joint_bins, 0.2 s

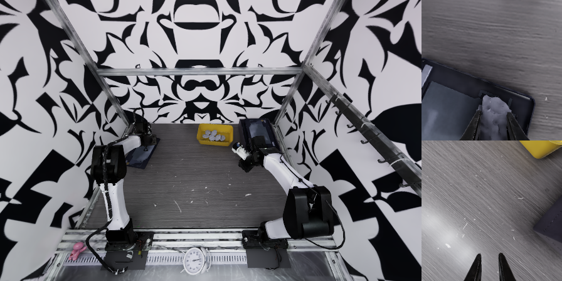R joints 5 87 60 -41 -16 -35, 336 -231 102, 32 31 -90, 68 -73 -1, 21. L joints 2 130 94 -16 -3 -5, 567 341 20, 58 8 -81, 15 -99 0, 29. Camera -49 -55 801, 62 -1 -78, -1 -100 1

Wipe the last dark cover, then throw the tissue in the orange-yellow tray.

128 128 128 128 128 128 58 136 114 104 137 133 135 0
